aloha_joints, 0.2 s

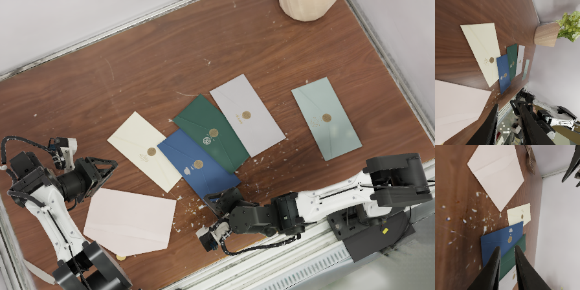R joints 75 90 43 6 31 -53, 182 52 91, 63 48 -61, 63 15 76, 24. L joints 12 102 80 -70 55 3, 343 240 166, 15 -80 -57, 10 -57 82, 35. Camera -50 149 1398, 26 -13 -96, -43 -90 0
[0.213, 1.777, 1.394, -1.224, 0.960, 0.059, 0.38, 1.309, 1.562, 0.753, 0.110, 0.546, -0.924, 0.26]

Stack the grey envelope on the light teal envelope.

[0.206, 1.777, 1.390, -1.214, 0.959, 0.053, 0.39, 1.227, 1.516, 0.774, -0.088, 0.541, -0.696, 0.27]
